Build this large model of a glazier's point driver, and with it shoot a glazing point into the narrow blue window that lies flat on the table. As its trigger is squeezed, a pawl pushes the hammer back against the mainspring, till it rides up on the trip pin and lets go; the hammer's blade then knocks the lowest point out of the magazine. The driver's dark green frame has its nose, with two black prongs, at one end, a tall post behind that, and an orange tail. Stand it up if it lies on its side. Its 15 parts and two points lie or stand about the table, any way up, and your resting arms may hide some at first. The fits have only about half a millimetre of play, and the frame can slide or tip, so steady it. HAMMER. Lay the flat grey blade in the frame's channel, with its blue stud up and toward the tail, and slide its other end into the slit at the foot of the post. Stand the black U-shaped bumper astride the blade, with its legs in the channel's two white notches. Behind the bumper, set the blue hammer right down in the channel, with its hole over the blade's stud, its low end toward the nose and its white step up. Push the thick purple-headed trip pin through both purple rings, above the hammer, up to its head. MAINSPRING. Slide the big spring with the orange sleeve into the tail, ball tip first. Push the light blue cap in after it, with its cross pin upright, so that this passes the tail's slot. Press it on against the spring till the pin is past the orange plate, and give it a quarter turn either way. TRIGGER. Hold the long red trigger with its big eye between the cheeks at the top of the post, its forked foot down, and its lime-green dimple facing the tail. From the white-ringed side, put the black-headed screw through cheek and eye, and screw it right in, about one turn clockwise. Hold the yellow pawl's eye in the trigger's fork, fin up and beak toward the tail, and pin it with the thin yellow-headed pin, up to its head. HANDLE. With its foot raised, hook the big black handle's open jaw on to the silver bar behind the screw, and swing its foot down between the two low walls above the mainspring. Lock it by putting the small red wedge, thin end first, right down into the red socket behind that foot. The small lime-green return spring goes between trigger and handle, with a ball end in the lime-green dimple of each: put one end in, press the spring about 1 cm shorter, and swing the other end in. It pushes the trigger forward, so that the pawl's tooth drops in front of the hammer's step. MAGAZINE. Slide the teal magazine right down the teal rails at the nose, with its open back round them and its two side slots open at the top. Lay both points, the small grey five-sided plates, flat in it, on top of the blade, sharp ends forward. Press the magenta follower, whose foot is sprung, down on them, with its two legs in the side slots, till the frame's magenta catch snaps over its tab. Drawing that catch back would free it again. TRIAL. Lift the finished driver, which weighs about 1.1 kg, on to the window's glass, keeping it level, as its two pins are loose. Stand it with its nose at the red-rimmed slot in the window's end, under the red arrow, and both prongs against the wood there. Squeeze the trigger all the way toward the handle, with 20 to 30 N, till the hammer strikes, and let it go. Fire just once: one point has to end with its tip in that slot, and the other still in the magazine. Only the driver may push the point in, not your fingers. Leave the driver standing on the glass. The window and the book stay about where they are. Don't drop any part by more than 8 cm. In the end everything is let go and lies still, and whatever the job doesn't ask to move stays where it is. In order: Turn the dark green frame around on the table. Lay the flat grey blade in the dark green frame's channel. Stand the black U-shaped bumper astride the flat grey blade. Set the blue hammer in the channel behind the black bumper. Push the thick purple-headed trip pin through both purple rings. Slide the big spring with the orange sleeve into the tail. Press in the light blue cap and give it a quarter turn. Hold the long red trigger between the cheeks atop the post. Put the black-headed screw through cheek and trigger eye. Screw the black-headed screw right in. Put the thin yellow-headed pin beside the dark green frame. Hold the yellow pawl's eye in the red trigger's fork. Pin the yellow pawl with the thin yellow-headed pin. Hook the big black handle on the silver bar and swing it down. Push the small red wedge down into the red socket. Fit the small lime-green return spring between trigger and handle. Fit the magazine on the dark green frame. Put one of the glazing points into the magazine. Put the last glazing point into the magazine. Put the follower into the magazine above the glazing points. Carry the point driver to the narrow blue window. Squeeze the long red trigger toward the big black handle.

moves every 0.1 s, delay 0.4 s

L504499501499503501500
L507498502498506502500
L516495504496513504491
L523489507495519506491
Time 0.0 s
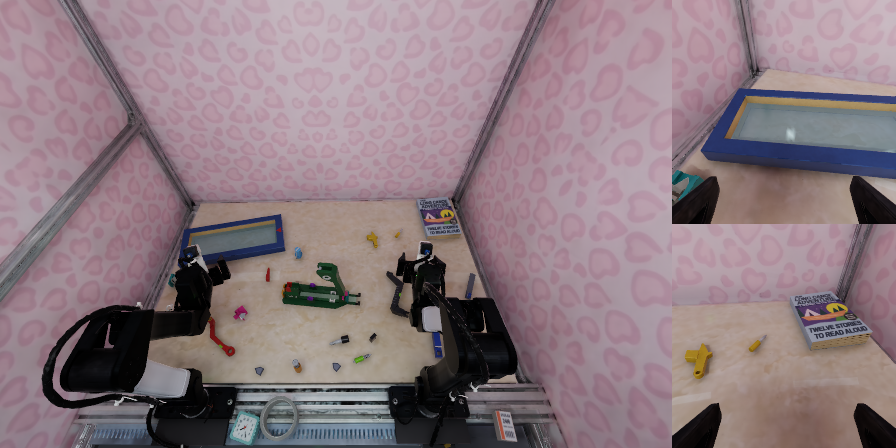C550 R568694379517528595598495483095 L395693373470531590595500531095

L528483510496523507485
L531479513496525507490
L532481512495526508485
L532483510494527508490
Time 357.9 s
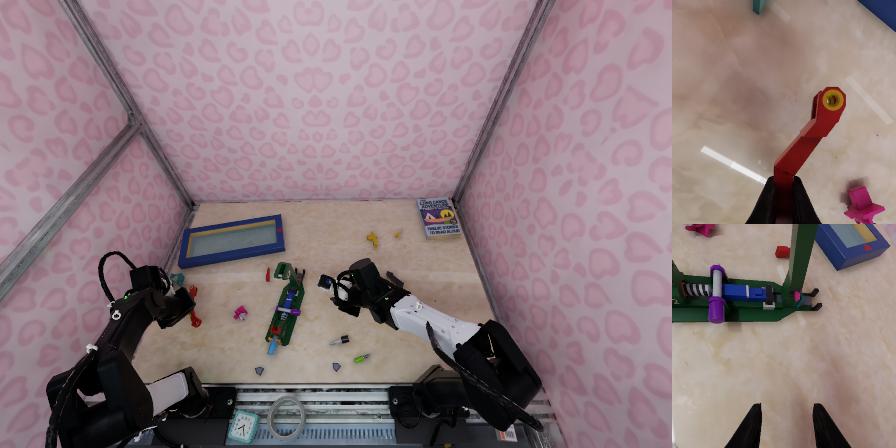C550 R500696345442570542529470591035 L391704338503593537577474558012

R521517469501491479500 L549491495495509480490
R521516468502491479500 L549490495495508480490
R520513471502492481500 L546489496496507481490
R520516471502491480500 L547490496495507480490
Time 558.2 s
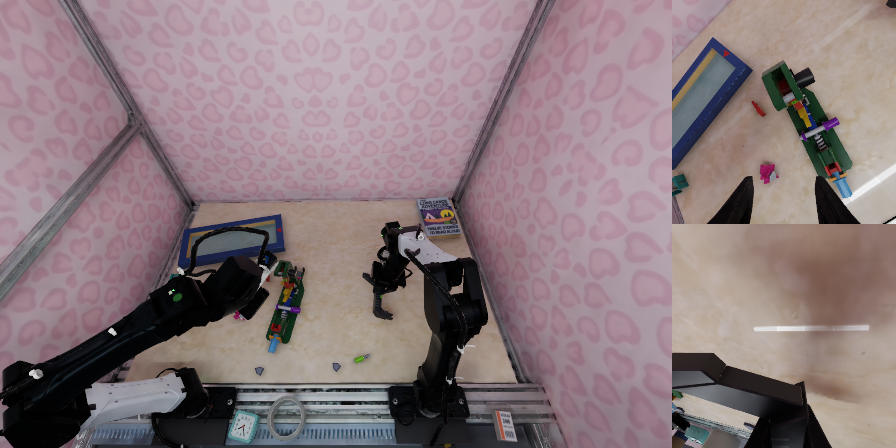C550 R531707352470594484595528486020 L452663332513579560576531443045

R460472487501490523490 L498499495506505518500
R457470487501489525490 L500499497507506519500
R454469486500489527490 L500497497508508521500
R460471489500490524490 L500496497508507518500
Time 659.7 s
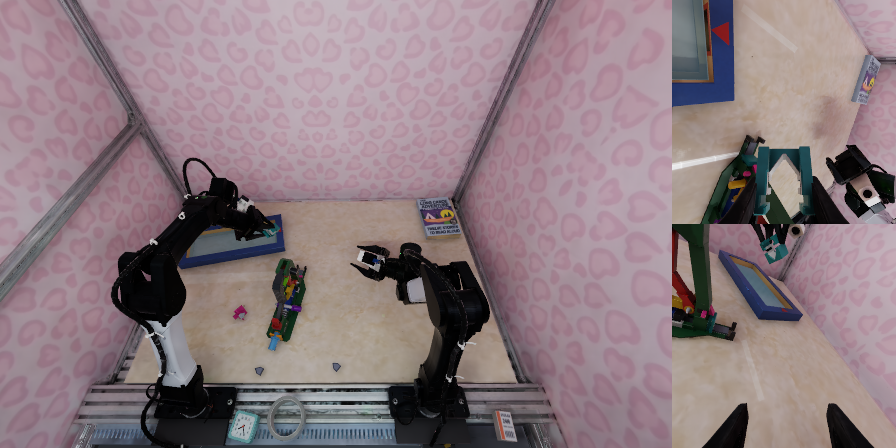C550 R515692379415516550537451579056 L451676393566572524566430527036

L543505487478498488490
L541509484478498490490
L542512485478498490490
L541515486479497491490
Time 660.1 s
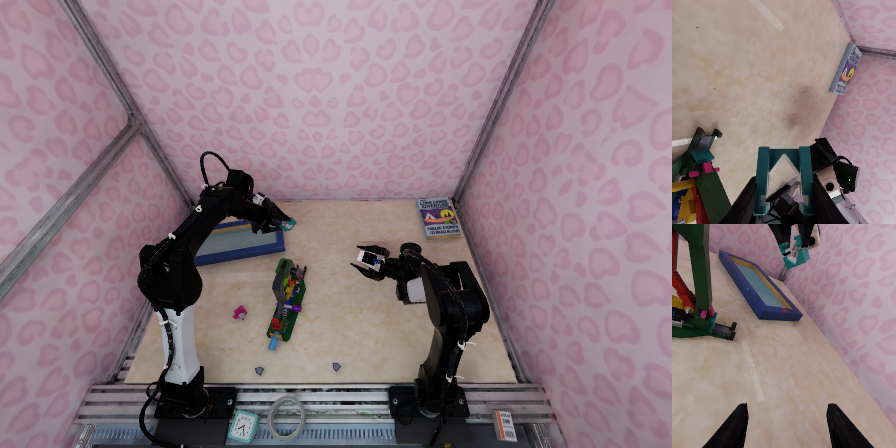C550 R515692379415516550537451579056 L464673396575565514557426536036

L541518487479497491490
L541521485479497492490
L542522485478497492490
L542522485478497492490
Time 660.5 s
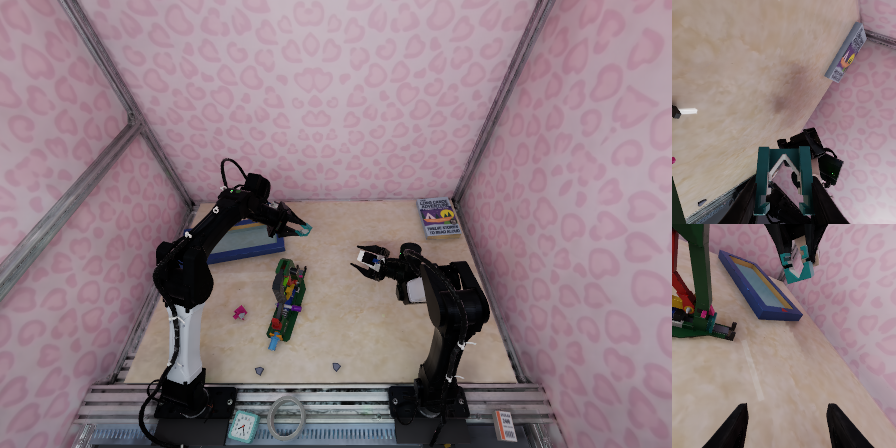C550 R515692379415516550537451579056 L477676392580560503551429549036

L540520487479497492490
L535518488481497492490
L530515490483498493490
L524512492485498494490
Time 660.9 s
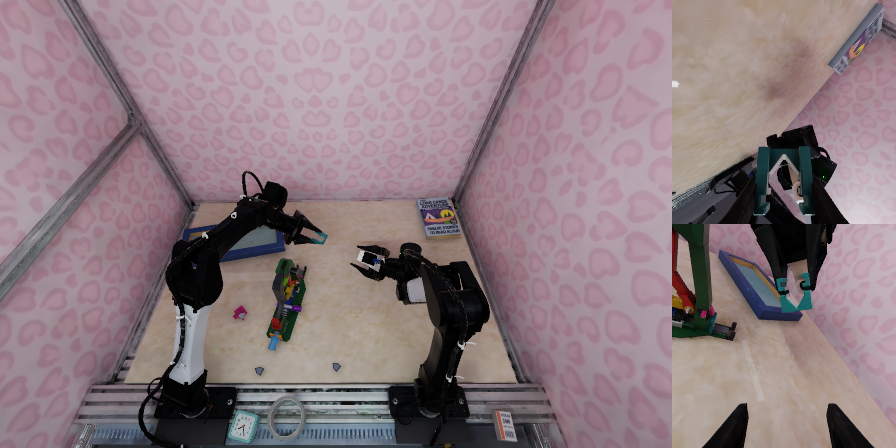C550 R515692379415516550537451579056 L490682387584554495545435561036

L520510494487498495490
L514507494489499497490
L512507494490499498490
L511508494491500498490
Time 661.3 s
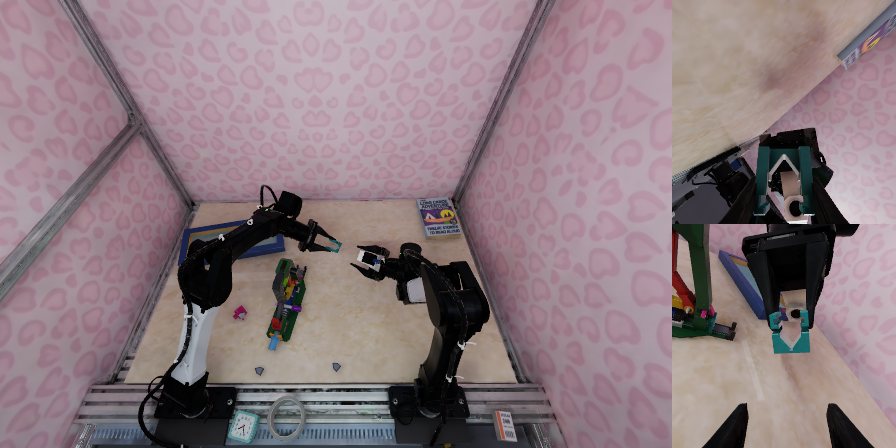C550 R515692379415516550537451579056 L500687385587548489540442570036

L511507494491500498490
L511508493491500498490
L511508492492500498490
L510507492492500498490
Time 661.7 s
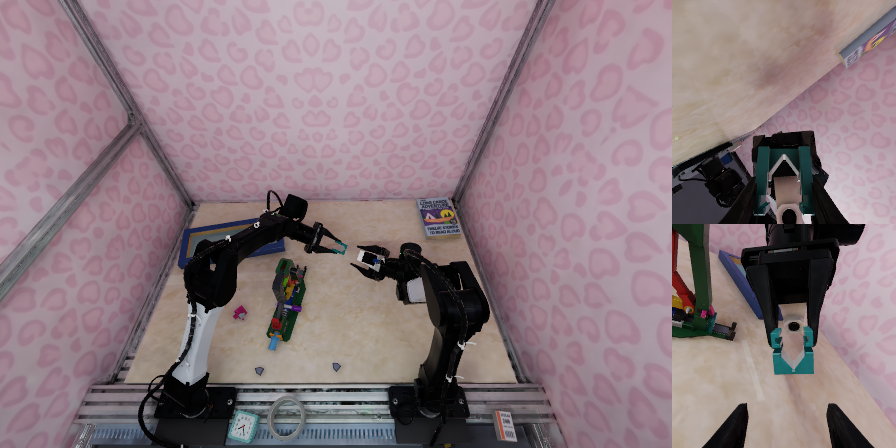C550 R515692379415516550537451579056 L504688384589545488538445574036

L508508493492500499490
L505507494493500499490
L503507495494500500490
L502506495494500500490
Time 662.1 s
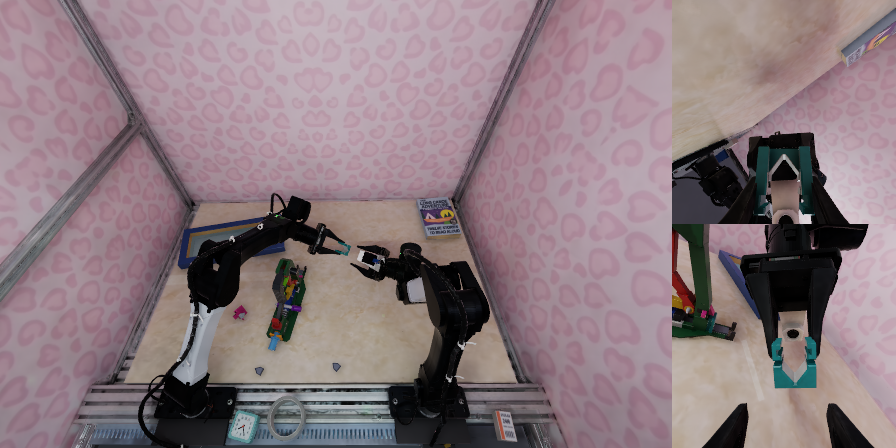C550 R515692379415516550537451579056 L506689383589543487537446576036

L502506495494500500490
L502507494494501500490
L502507495495501500490
L501505496496501500490
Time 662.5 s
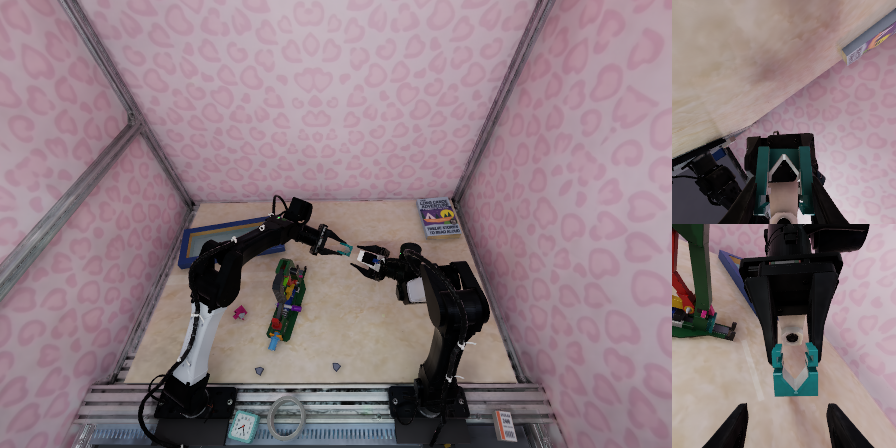C550 R515692379415516550537451579056 L507689383590542487536447577036

L500502497
hold
hold
hold
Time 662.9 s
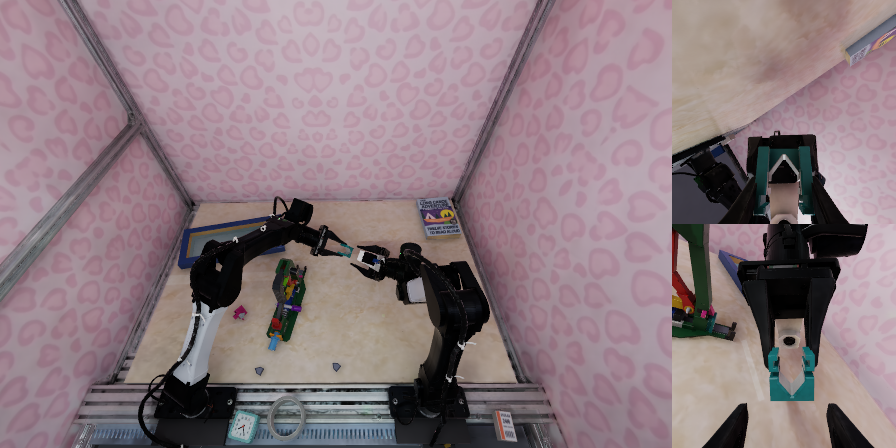C550 R515692379415516550537451579056 L508691382590541484536450579036

hold
R498500500
R495500500500500499500
R493500502500500498500
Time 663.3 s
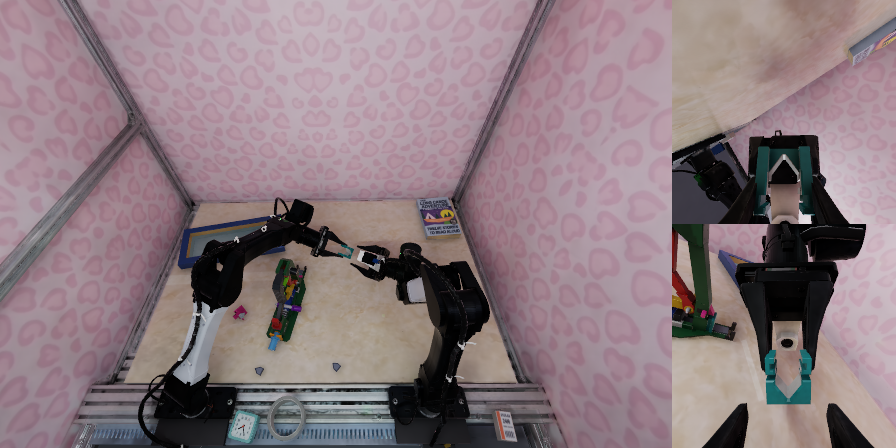C550 R515692379415516551538451579056 L508691382590540484536451579036

R492500504
R490501504499501498500
R490503504
R492504503
R492504503
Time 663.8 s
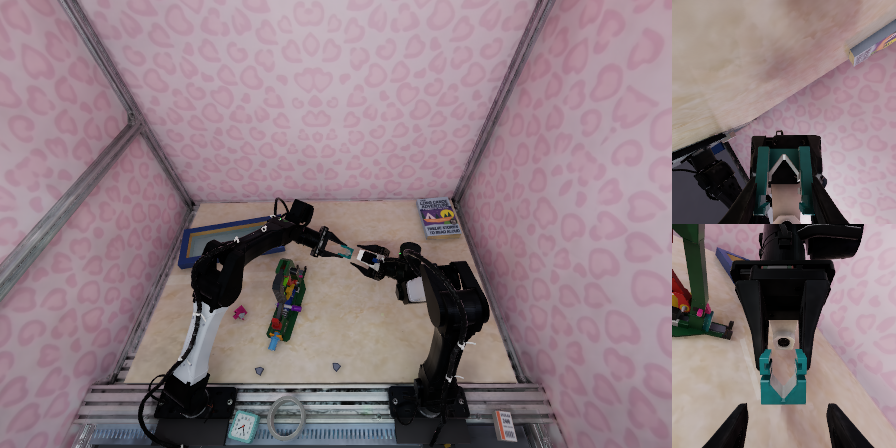C550 R515692380416516552538450578056 L508691382590541484537451579036

R492504503
R493504502
R494503501
R495503501
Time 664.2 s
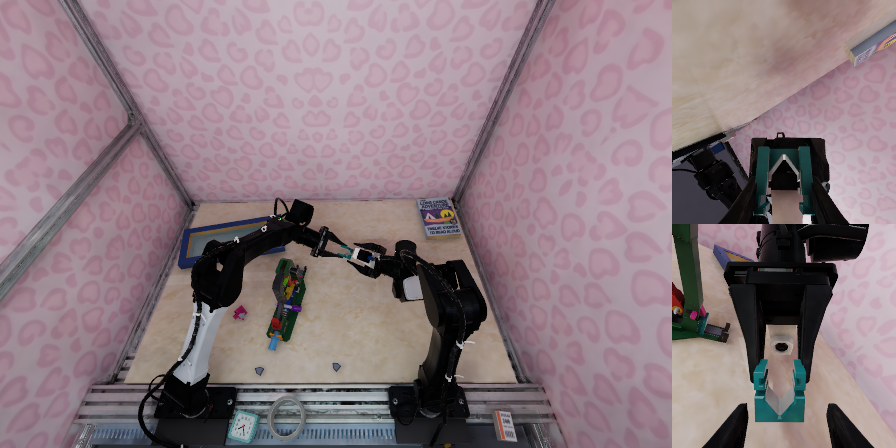C550 R512692381417517552538449577056 L508691382590541483537452579036

R495502500
R496501500
R497501499
R497500499
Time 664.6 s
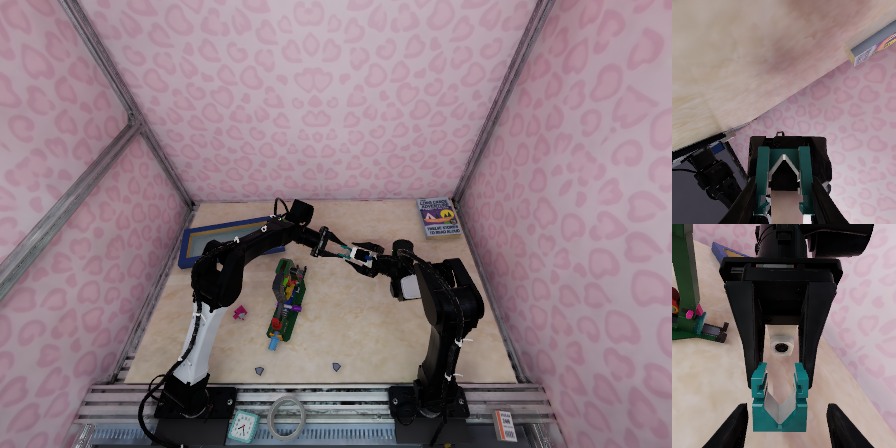C550 R511693382417518553538449577056 L508691382590541483537452579036

R497500499
R497500499
R498501499
hold
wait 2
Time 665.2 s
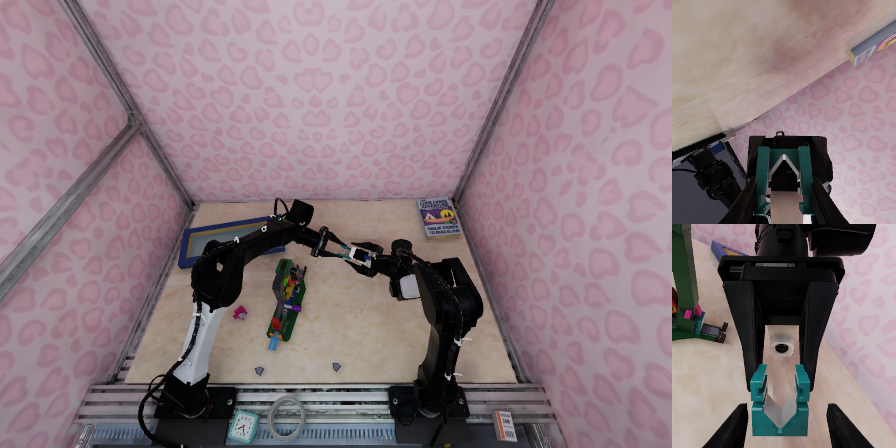C550 R510693382417518552538449577056 L508691382590541483537452579036

R499501498
R498501497499499501500
R498501498
R499501498
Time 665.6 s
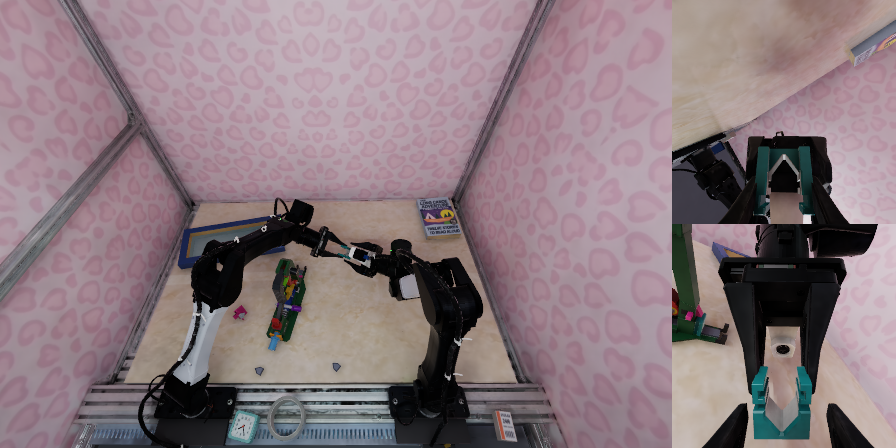C550 R510693382417518552538450578056 L508691382590541483537452579036

hold
hold
hold
hold
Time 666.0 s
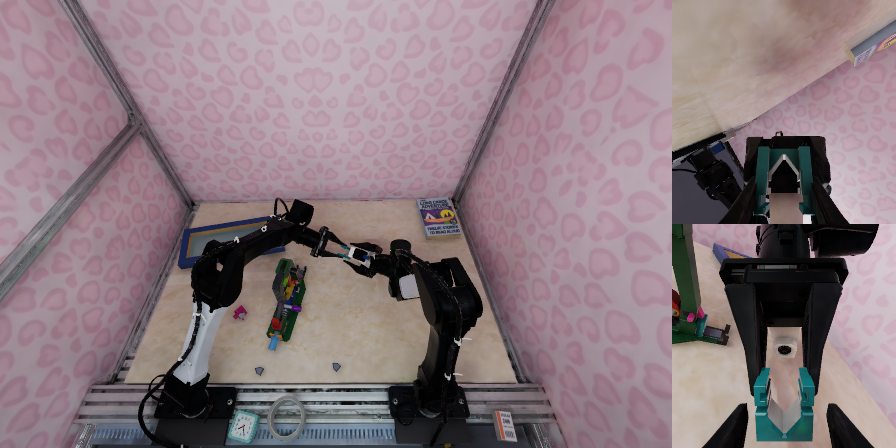C550 R510693382416519552538451579056 L508691382590541483537452579036

hold
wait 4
R500501498
R500501498
R500502498
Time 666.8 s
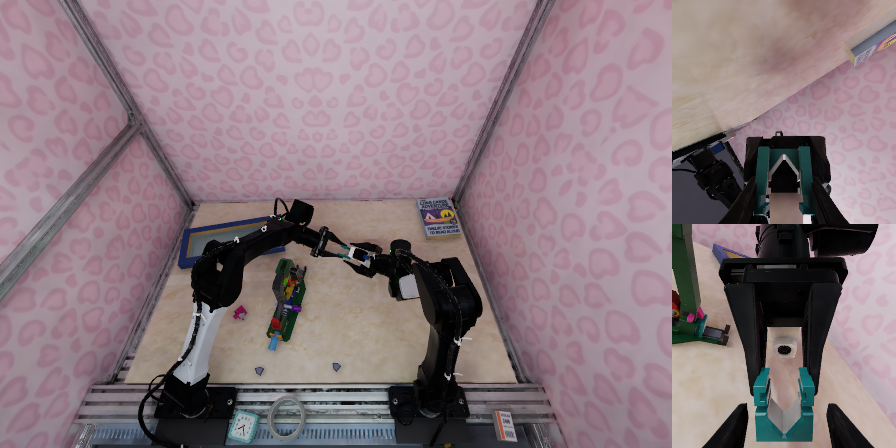C550 R510693382416518552538451578056 L508691382590541483537452579036

R500502499
hold
hold
hold
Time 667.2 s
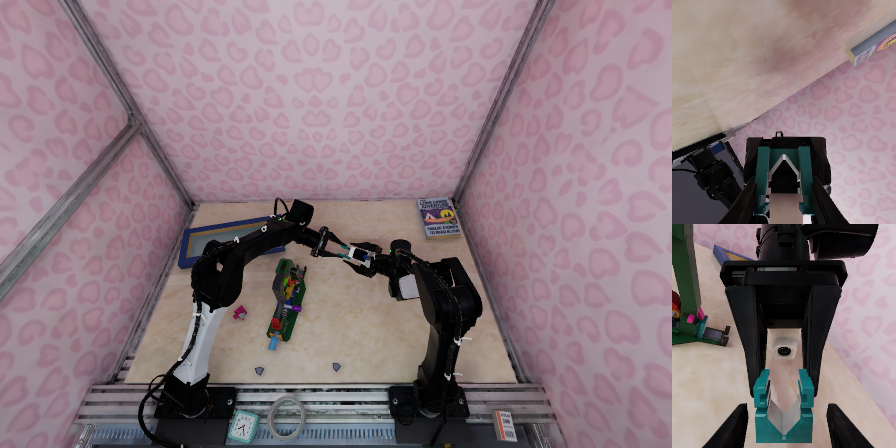C550 R509693382416518552538450578056 L508691382590541483537452579036

hold
R500500500500500500460
R500500500500500500460
R500500500500500500462
R500500500500500500465
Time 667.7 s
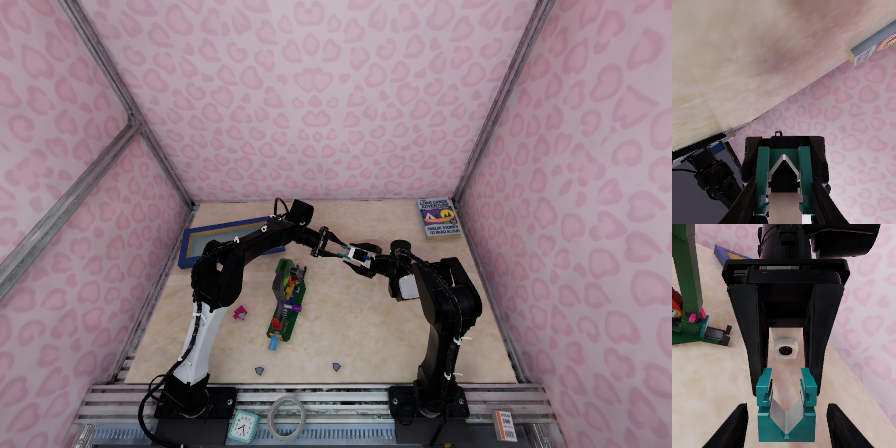C550 R509693382416518551538451578056 L508691382590541483537452579036

R500500500500500500465
R500500500500500500465
hold
hold
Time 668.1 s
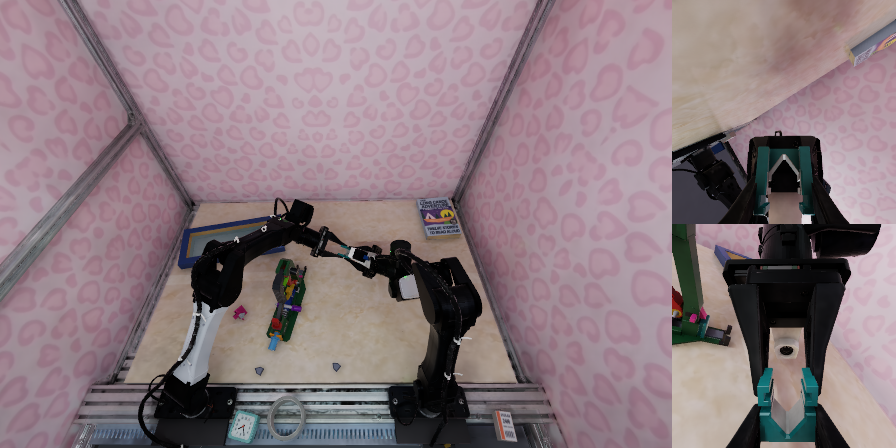C550 R509693382416518551537451579036 L508691382590541483537452579036

hold
hold
L500500500501500500514
L500500500501500500514
L500500500501500500513
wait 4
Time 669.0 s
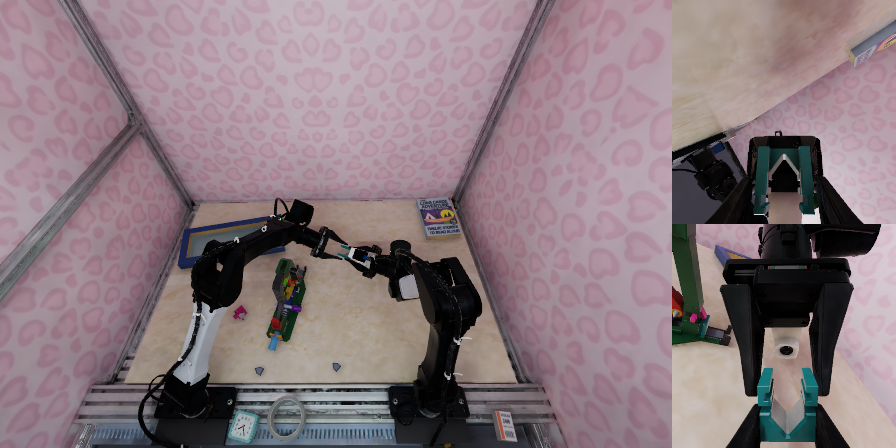C550 R509694382416518551537451579036 L508692382590541483537452580048

hold
hold
hold
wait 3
L496500502499499501500
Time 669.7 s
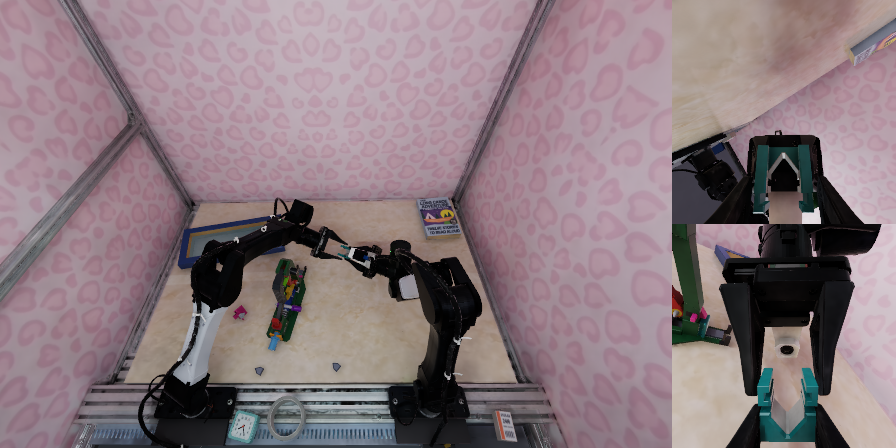C550 R509694382416518551537451579036 L508691382590541484537451579048

L492499504
L488496504
L484494503
L480491505
L479489505
R499501495499500497490 L478488505501500500500
R497502490497499494490 L478487504502501500500
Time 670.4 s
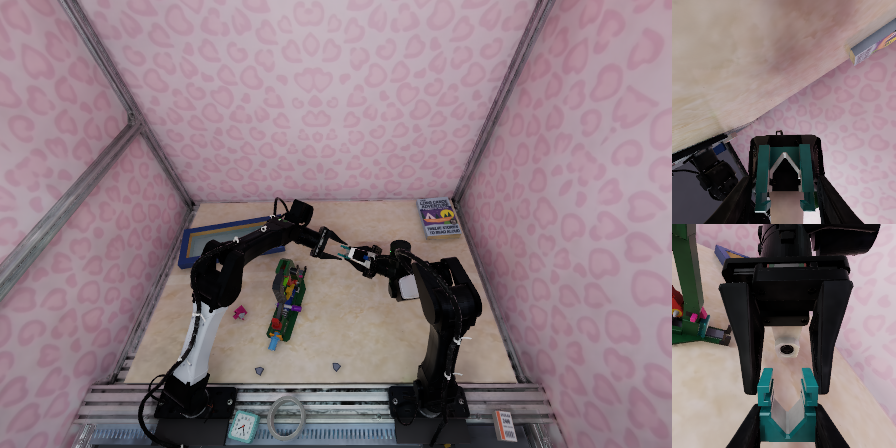C550 R509694382416518551537451579036 L507691382590541484537451579048

R494506478493497488490 L471488508509503502500
R492505470491496482490 L464489513515504504500
R492507465489496478490 L458491516520505506500
R494514462487497475490 L454495517523506508500
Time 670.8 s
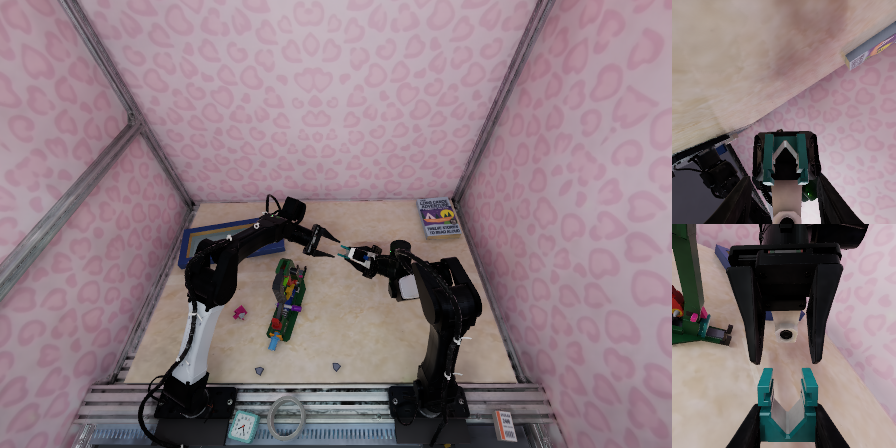C550 R509695381416520550536452580036 L500690384589543486537450579048

R499517473488499480490 L467497510516505507500
R501517474488499479490 L468498510517506507500
R500514474488498478490 L466499511519506508500
R501507480492499482490 L473499508515505507500
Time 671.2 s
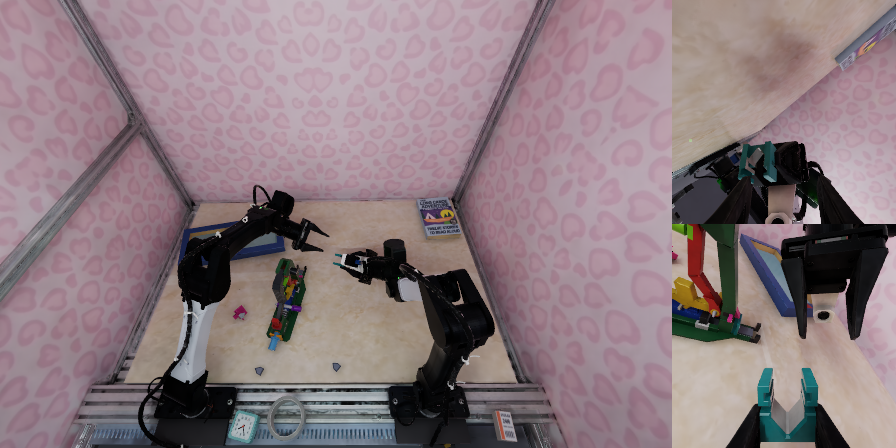C550 R504694370417537542523454586036 L489687389587548491541438567048

R499504476492497481490 L466499513517504507500
R500507472491497479490 L463497515520505508500
R502504478493498483490 L471495512516504506500
R501504474492498482490 L467493514518505507500
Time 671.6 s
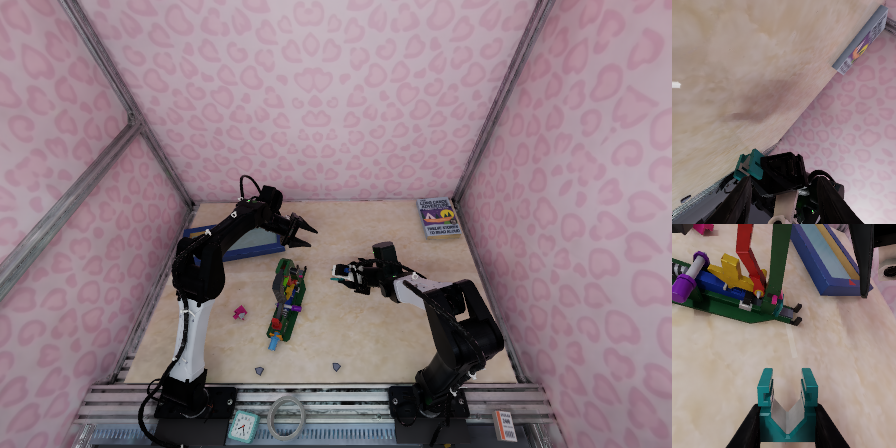C550 R502700362424556533511462592036 L480688392584555496548430553048

R502505471490498479490 L464493516521505508500
R503502479493499483490 L472494512517504506500
R501501474492497481490 L469496507518504508500
R503505470490498479490 L469499502519505510500
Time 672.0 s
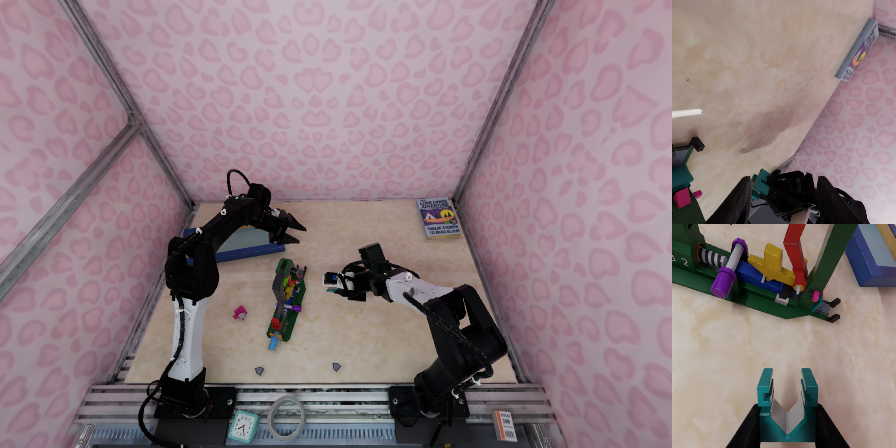C550 R500702355432569525502468595036 L471688396581559501553426541048

R502506465488497476490 L471505486521506514500
R501509461486497474490 L474509476522505517500
R507512470488499478490 L482508481517504514500
R512515474489501479490 L484505485518504514500
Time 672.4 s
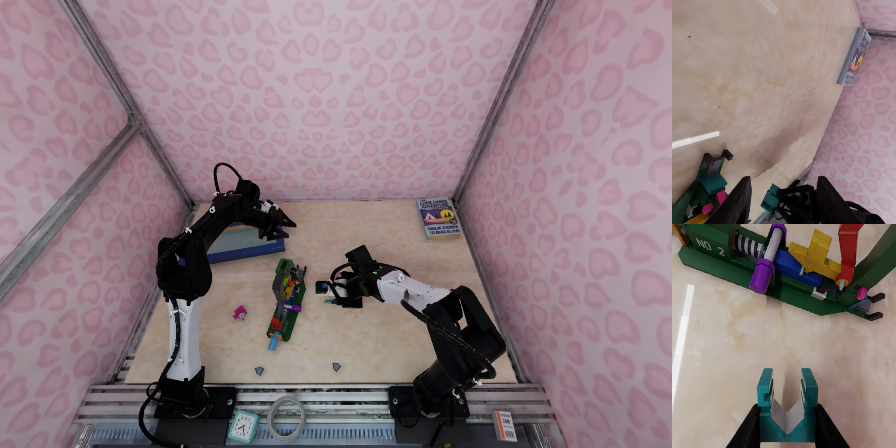C550 R498704346445582515492477597036 L461686398577564510560424523048

R512516475490501480490 L484508485520503515500
R510512481492501484490 L485513482515502514500
R508511486494500488490 L485510481516502515500
R510511492496501491490 L485507483519503516500
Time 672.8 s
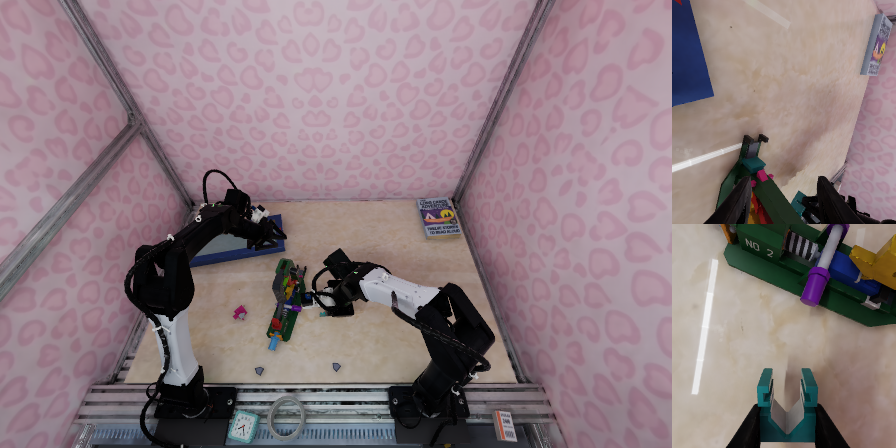C550 R494706336460591504483488598036 L455687389568571518571430508048

R509508496497501493490 L488508484515502514500
R509505497498501494490 L486508482516502515500
R508503497498501495490 L484508483518502516500
R508501497499501495490 L486510484515502514500
